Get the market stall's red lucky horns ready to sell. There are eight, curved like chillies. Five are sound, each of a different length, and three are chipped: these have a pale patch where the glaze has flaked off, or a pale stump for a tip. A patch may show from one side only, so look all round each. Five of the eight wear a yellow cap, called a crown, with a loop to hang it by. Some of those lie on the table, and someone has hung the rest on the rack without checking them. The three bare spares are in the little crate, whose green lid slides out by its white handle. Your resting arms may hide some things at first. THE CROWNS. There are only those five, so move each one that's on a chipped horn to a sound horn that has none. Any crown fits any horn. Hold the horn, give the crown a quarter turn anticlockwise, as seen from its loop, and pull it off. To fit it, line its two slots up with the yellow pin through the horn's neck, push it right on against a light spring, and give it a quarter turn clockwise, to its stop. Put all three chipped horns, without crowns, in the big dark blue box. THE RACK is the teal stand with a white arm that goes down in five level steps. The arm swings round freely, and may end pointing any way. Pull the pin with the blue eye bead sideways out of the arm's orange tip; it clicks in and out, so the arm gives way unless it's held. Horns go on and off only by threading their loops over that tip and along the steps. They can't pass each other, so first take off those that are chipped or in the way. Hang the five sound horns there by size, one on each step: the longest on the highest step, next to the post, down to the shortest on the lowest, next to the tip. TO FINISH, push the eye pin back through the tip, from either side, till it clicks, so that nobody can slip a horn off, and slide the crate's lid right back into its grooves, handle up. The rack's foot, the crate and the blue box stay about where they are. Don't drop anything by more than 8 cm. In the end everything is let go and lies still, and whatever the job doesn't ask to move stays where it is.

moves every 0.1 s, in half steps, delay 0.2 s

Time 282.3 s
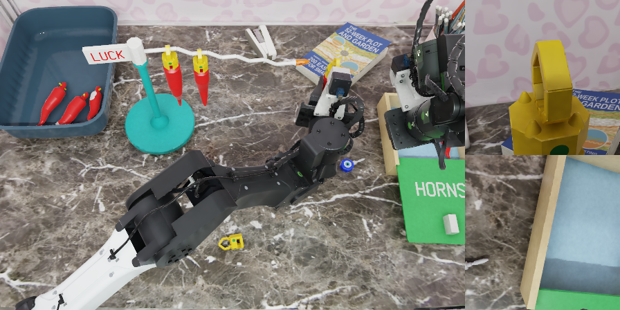C563 R580646341517591539596476514036 L548646369518499598598501482026

R581540509473532482500 L460522518496488498490
R577538507475530483500 L460520509498490499490
R570538503477528484500 L469514505499492497490
R561534499478524485500 L478492505502492492490
R553528497479522488500 L483474507505494489490
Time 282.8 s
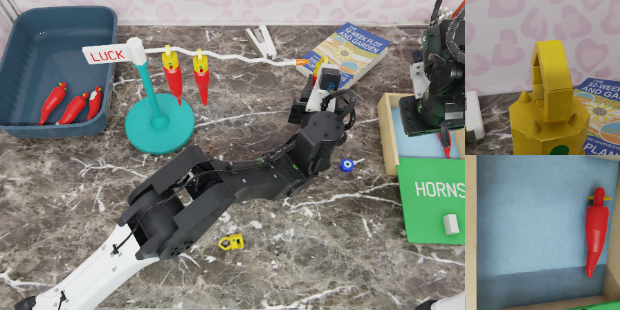C563 R593653347530592524595469501036 L543652374513503599599503486026

R547526494481520488500 L485474508505494489490
R542522492483518489500 L485476508504494491490
R533520487484514492500 L483476507503492490490
R529520487486512493500 L486478506502494492490
R528520489487510496500 L488480505503494495490
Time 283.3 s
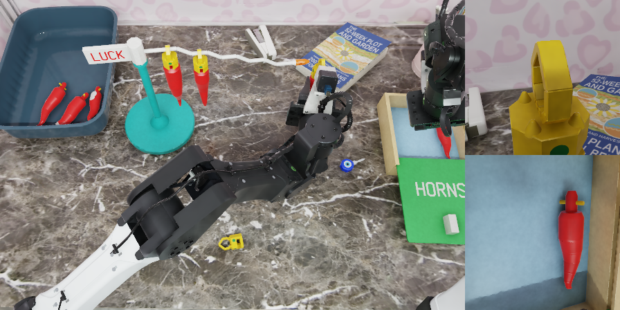C563 R600656350537592516593464493036 L543652374513503599599502487026

R527520491487510496500 L495482502
R528522494487510496500 L497482501
R525522495487508496500 L500484500
R521520488488508496500 L503488499
R517518484488506496500 L503494499
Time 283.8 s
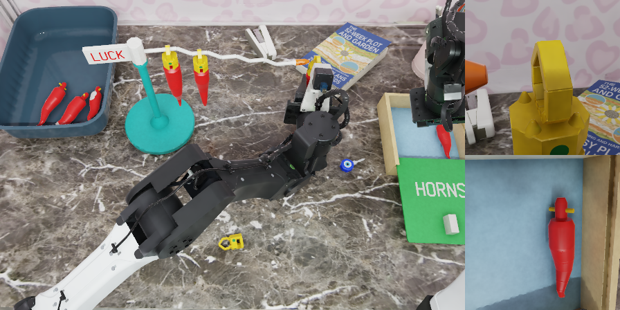C563 R603657352538591513592463491036 L541651375510502599599500490026

R515514483488506496500
R513514482488506496500 L503504499
R513514482488506496500 L503504499
R513514482488506496500 L503504499
R512514484490504497500 L503504499
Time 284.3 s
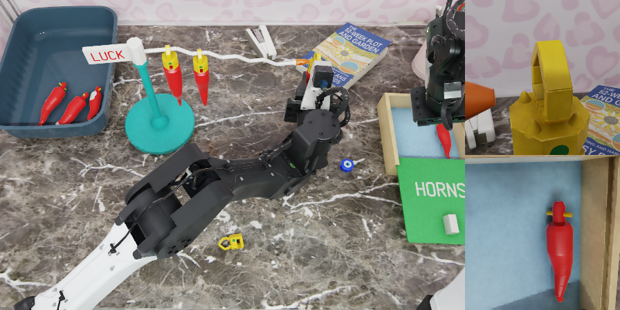C563 R604658352539591512592462490036 L541649375510501600600499490026

R510508489494502499500 L503504499
R505502494
hold
hold
hold
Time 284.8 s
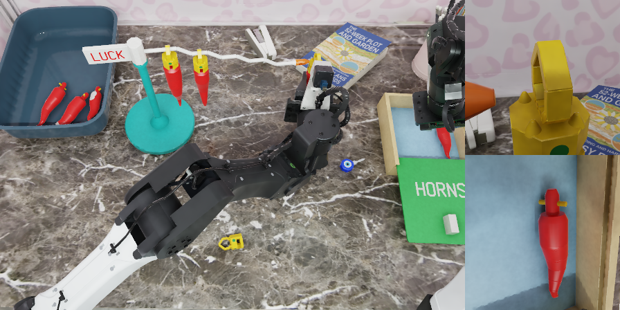C563 R605660350540591507591461490036 L541649375510501600600499490026

hold
L497500496
L493498492501500498490
L489498490
L487500489500500500490
L491494491
L494486495
L496484496
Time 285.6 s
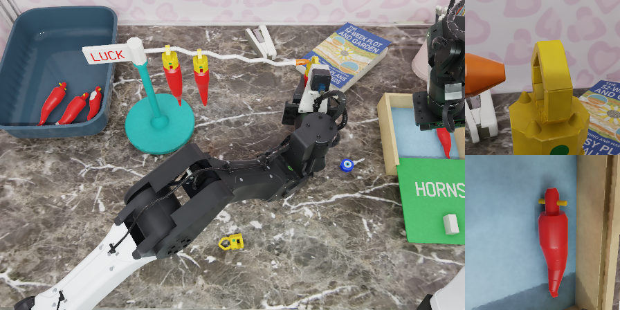C563 R605660350540591507591461490036 L540651374510502599600500490026

L496486496
L495490497
L496496498
hold
L500506500
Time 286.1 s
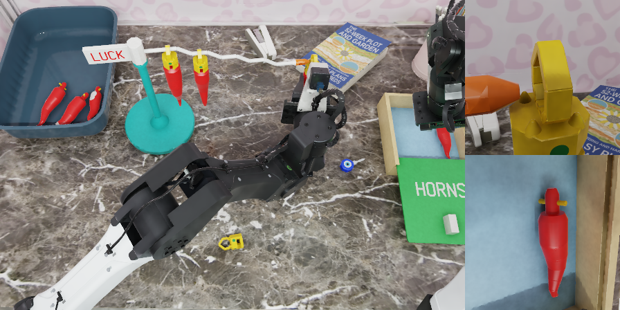C563 R605660350540591507591461490036 L539649374510501600600499490026

L500506500
L500504500
L500504500
L500504500
L500504500
L500504500
L500504500
L495504497
L491502496
L487500496
L488490496
L492480498
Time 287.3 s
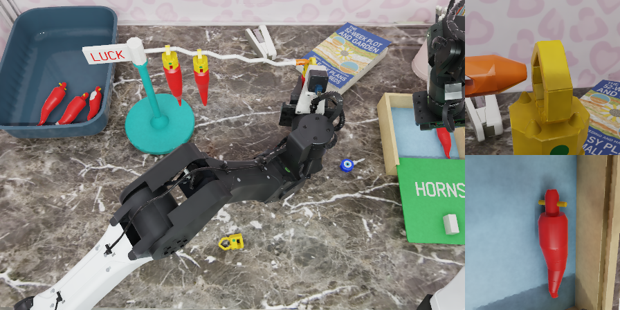C563 R606660350540591507591461490036 L538651373510502599600500490026

L498478499503500495490
L499478502503500495490
L499478502503500495490
L499478502503500495490
L500478500503500495490
L500482500
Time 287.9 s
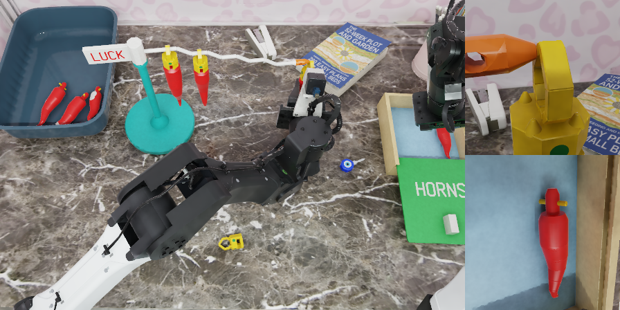C563 R605660350540591507591461490036 L537652372510503599599501490026

L500488500
hold
L500506500
L500506500
L500506500
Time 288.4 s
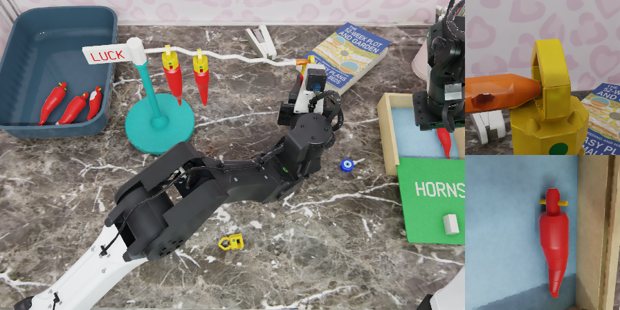C563 R605660350540591507592461490036 L537648372510501599599499490026

L500506500
L500506500
L500506500
L500506500
L500506500
L500506500
L496502500500504500490
L494498499501508498490
L486498497501508498490
L478490500
L471482499
L464486500
L465488498502500501490
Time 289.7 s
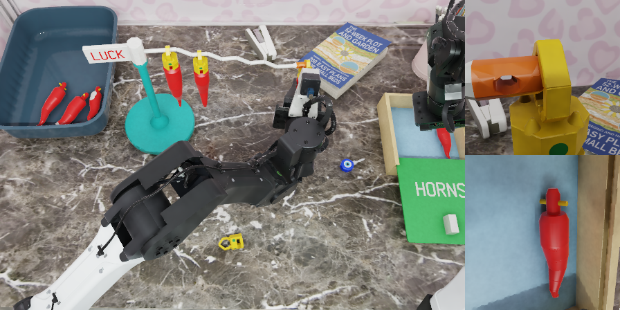C563 R605660350540592507592461490036 L535650371513502599599499487026

L470490497502502505490
L461492494500504522490
L447494494497504538490
L437488496495504551490
L436484498494504557490
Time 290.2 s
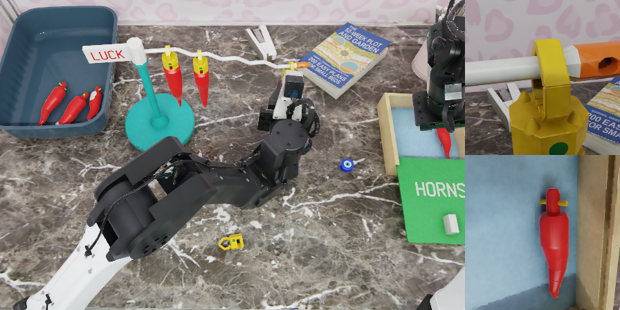C563 R605660350540592507592461490036 L526651370511503599599503489026

L451478496497504543490
L462476495497506525490
L471478495497506514490
L471482495497506510490
L469484496499506506490
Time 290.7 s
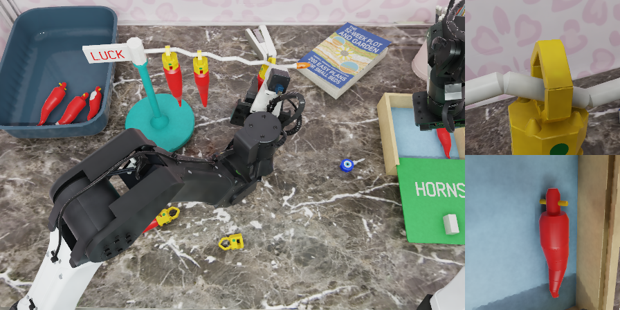C563 R605660350540592507592461490036 L515647369509506599597523490026

L464490496499506506490
L464496496499506506490
L464498496500506504490
L466488497500506504490
L469478496501506503490
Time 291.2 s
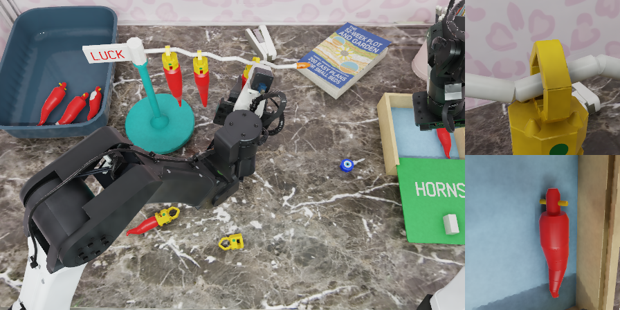C563 R605660350540592507592461490036 L506645368509509599596526489026

L470462497503506499490
L469460496504504496490
L479468498505504480490
L491480500506504465490
L503496504505506462490
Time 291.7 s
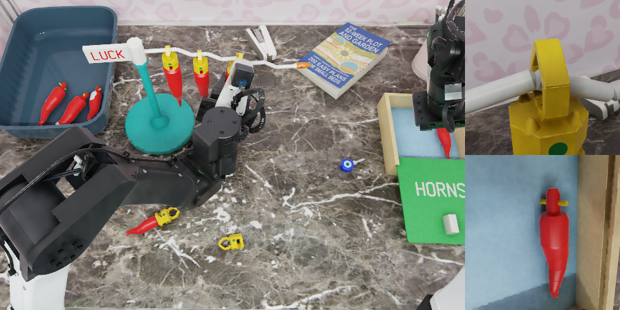C563 R605660350540592507592461490036 L498641367509508599596525489026

L506502505506504465490
L505508509505504467490
L504514511506502470490
L502512510504502478490
L503512508503502486490
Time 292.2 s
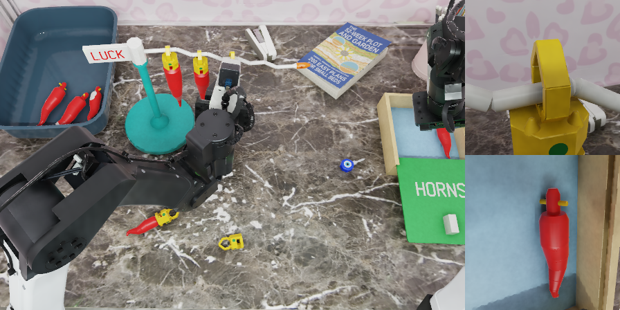C563 R605660350540592507592461490036 L498640367511504599599507488026

L504512506501502494490
L504512504
L504512504
L504512504
L504512504
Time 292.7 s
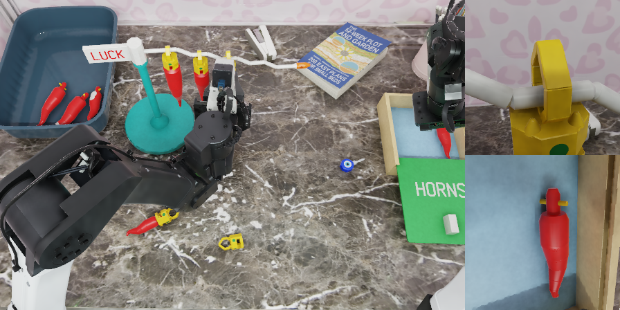C563 R605660350540592507592461490036 L498640368511502599599500489026

L504510504
L504506504
L505502503
L504502502
L502504501
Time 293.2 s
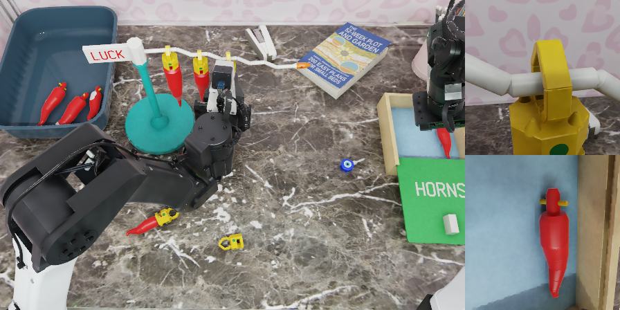C563 R605660350540592507592461490036 L498641368512501599599499488026

L500506500
L500504500
L500504500
L500504500
hold
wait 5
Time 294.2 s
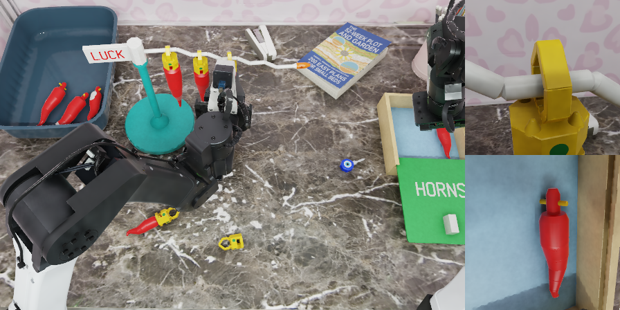C563 R605660350540592507592461490036 L499641368512501599599499488026

hold
R504508497502504510495 L500502500
R505516494504506520495 L498506499
R522524486507514530500 L498504499500500500517
R537526480510518534500 L498502499501500498517
R539532488511516528500 L498500499501500498515
R535538497510512521500
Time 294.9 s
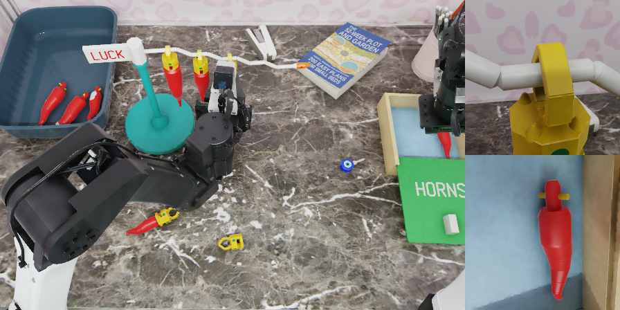C563 R608663348532595506594470485031 L499642368512502599599500488034

R522550509508504511500 L495496484502498496500
R513562515506500505500 L489492468504496496500
R508562511500498504500 L486496451
R505558507 L485494444
R504548502 L490482444
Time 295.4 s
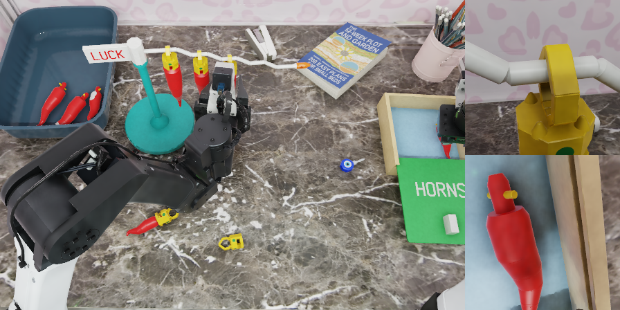C563 R615668346524597508595479476031 L498643367512502599599500488041

R503542499496500504500 L490468453505498494500
R503538499494500504500 L488462461506496492500
R501536498494500504500 L489464472505496494500
R501530498494500504500 L493472474504498496500
R501526498 L493480474
